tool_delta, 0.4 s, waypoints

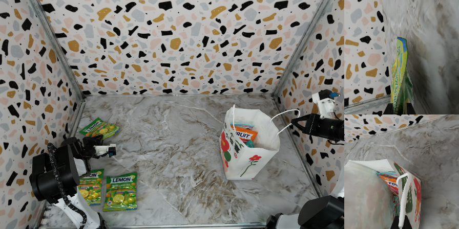R 428 561 428, -39 61 69, 89 44 11, 4. L -335 822 530, 25 36 90, -4 93 -36, 14. Camera 883, 0 77 63, 100 0 0

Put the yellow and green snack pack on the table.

R517513489496508497497 L501503504508503509498
